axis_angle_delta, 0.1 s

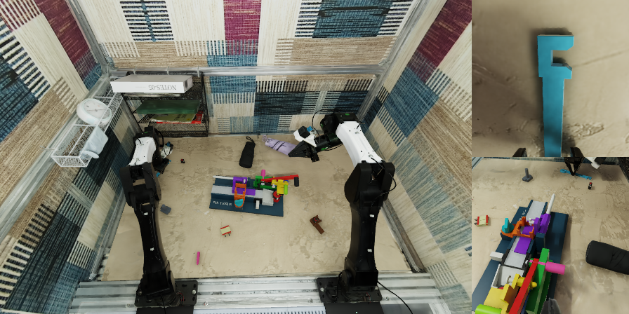R 431 -153 210, -6 89 -46, 100 7 1, 0. L 508 436 20, 10 14 -99, -41 -89 -17, 30. Camera -109 69 863, 63 0 -78, -2 -100 -1

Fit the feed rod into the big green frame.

right position: -0.5 0.0 0.2; rotation: -0.03 1.00 0.00 2.2
left position: -0.5 0.2 -0.6; rotation: 0.20 0.98 0.00 1.2; gripper: 3.0
